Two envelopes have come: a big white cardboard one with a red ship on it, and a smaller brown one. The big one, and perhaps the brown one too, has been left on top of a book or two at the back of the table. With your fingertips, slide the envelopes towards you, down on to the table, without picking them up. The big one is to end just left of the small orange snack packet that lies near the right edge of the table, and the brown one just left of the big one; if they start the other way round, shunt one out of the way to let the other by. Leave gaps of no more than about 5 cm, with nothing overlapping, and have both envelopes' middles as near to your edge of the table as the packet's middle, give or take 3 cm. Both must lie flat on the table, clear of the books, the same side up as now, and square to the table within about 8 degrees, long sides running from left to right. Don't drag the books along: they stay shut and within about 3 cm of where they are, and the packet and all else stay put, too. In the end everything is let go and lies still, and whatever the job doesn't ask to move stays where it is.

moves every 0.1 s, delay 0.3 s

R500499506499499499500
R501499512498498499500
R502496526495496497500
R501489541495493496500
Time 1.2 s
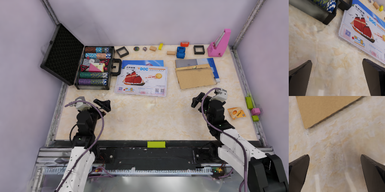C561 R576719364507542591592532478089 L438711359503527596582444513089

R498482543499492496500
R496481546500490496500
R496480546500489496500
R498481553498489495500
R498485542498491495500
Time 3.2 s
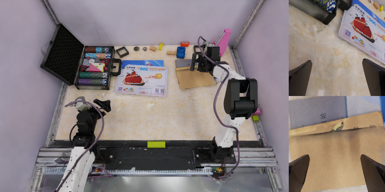C561 R580716423495570571600508499089 L438711359503527596582444513089

R501510527490491495500
R501518521491491495500
R501523516491492496500
R501522522494492496500
R501518515496494497500
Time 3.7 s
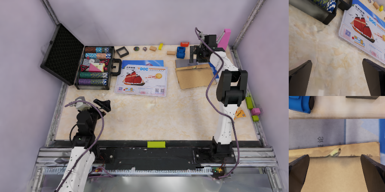C561 R581720438494577563600502507089 L438711359503527596582444513089

R501519506495495498500
R500516500495496499500
R500513504497497499500
R500510503498497500500
R500511501498498500500
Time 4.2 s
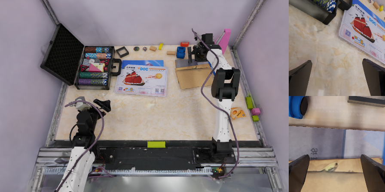C561 R582728443493581559599500512089 L438711359503527596582444513089

R500508501
R499507502
R499507502499498500500
R499509503
R499511503
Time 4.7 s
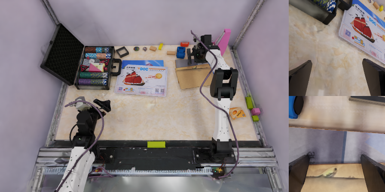C561 R582732443493582556599500512089 L438711359503527596582444513089

R499511502
R499511501
R499511501
R499511501
R499511501
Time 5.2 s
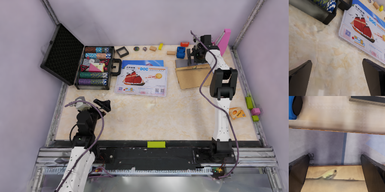C561 R582732443493582556599499513089 L438711359503527596582444513089

R499511501
R499510500
R499510500
R500510499
R500510499
R500510499
R500510498
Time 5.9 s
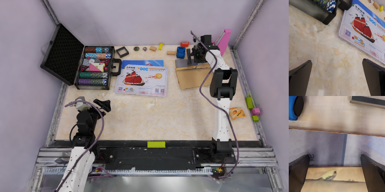C561 R582732444492582557599499514089 L438711359503527596582444513089

R500510498
R500510498
R500510496497501500500
R501509493496501500500
R502508488495502501500
R503507482493504501500
R504507474491507502500 L502500500500502501500
R506507467489510502500 L504500499500503502500
R508508457487514502500 L510500498500509504500
R510507448486517502500 L515499498501513507500
R510508438485520502500 L523498496501520509500
R510508432484522502500 L528498496502524511500
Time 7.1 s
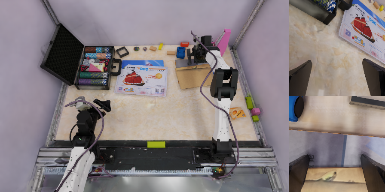C561 R582732443493580560599500512089 L438711358505527596583445511089

R509508432485524502500 L532496495502528513500
R507508433485524502500 L534492495504530514500
R505508433486524502500 L536487496506531513500
R504508433486524502500 L536483497507531513500
R501509433487523502500 L536482498508531513500
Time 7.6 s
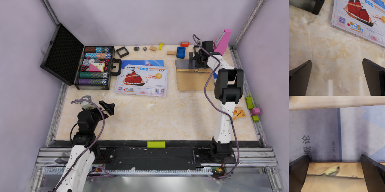C561 R584732432501581559600502495089 L445715356523533592588454495089

R498509433487523503500 L535481498509531512500
R497510436487521504500 L535481498510530512500
R496511437487520505500 L534480498510530511500
R495512440487518504500 L535480498510531511500
R494512441486516503500 L534481498510530511500
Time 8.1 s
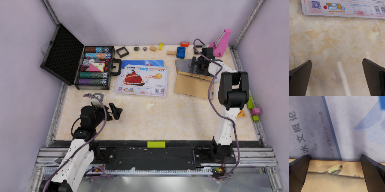C561 R584732419511581558597505474088 L457716354547540579587465466089

R492515441485515502500 L534484497509530511500
R491517440485514500500 L534488495508531511500
R488519438484511499500 L532490494506530511500
R486519439483508498500 L531491492506530511500
R483518439482504497500 L532492491505530511500
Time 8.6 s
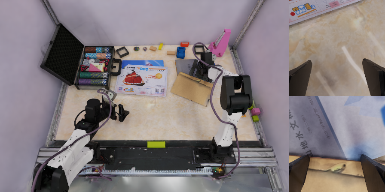C561 R583732411519580557591508459088 L470714352566545560573480435089

R481518438482501498500 L532493490505530511500
R478517432481499499500 L531494489504530511500
R475517427481497499500 L530495488503530510500
R472516424481497500500 L530495488503530510500
R478516433482497500500 L521496489502523506500
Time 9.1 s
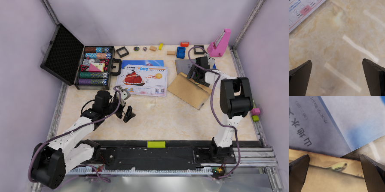C561 R579732404524579557588506454088 L481713350575555537550491414089

R478515433482497499500 L520497488502523507500
R478514432483497499500 L521497487501524507500
R474514427483497499500 L527495487501527509500
R479514433483497500500 L521495489501521505500
R487514445484497500500 L511496489500514503500
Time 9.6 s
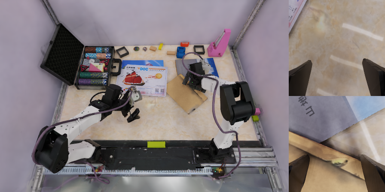C561 R571732394524579556589505455088 L489713348575564518526497403089

R490513447484498499500 L509497488500514503500
R488512444485497499500 L514496488499517504500
R485512440484497499500 L519494490500519504500
R486512441484496499500 L517495490499517504500
R490511446485497498500 L512496489499515503500
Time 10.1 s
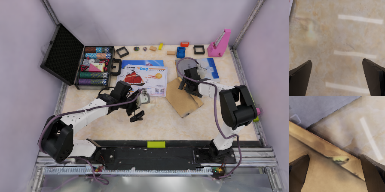C561 R566733388523580556589506456089 L494714347572569507511499401089

R493511449485497498500 L509496489499512502500
R494511450485497498500 L507496490499511502500
R497511454485497498500 L506496491499509501500
R498511454485497498500 L504495493499507500500
R498510454485497498500 L503495494499505499500
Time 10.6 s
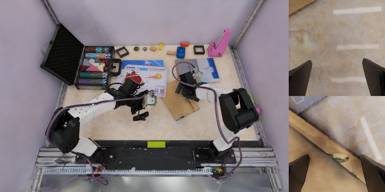C561 R561733382522580555590505457089 L499714345568573498497500400089

R497510452485497498500 L502495495498504499500
R498510453485497498500 L503494496498503498500
R500510456486497498500 L503494496499503498500
R502510459486497498500 L503495496499503498500
R503510461486498498500 L503496496499502498500
